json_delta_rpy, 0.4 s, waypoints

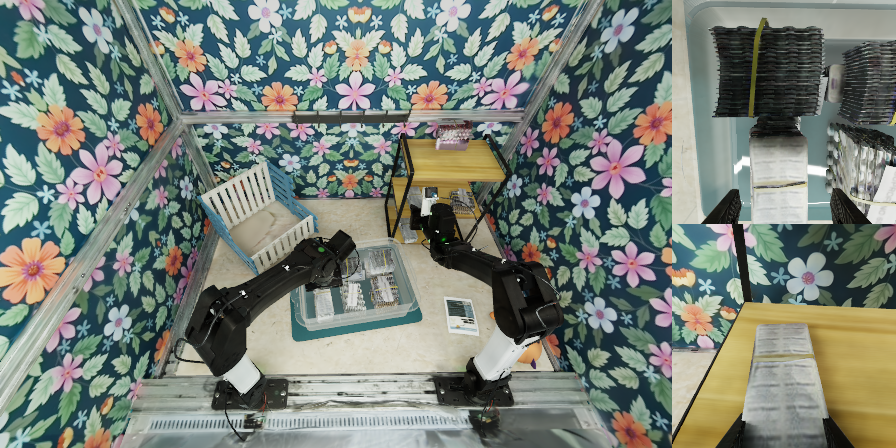R 519 -217 193, 96 6 -28, 6 -100 0, 43. L 271 108 132, 28 3 -96, 15 -99 1, 57. Camera -120 73 885, 63 -1 -77, -1 -100 0

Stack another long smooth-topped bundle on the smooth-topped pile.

{"right": {"position": {"x": -4.5, "y": 0.2, "z": 16.6}, "rotation": {"roll": -0.5, "pitch": 0.0, "yaw": -0.3}, "grip": 0.31}, "left": {"position": {"x": 1.5, "y": -1.2, "z": 60.5}, "rotation": {"roll": -3.7, "pitch": 0.2, "yaw": 3.1}, "grip": 0.80}}
